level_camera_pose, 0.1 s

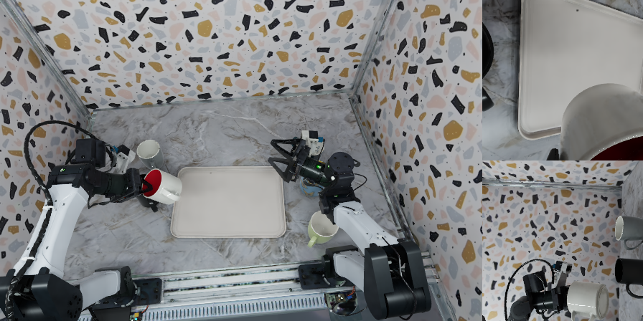R 74 677 464, -87 -5 48, -2 100 7, 95. L -286 744 393, 50 80 33, 83 -55 7, 7. Camera 943, -2 84 54, 100 2 0
R518669366413495548498600507095 L429686348550580533583445507007

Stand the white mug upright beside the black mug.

R519676366413501550500600498095 L413690336522595522598478498000
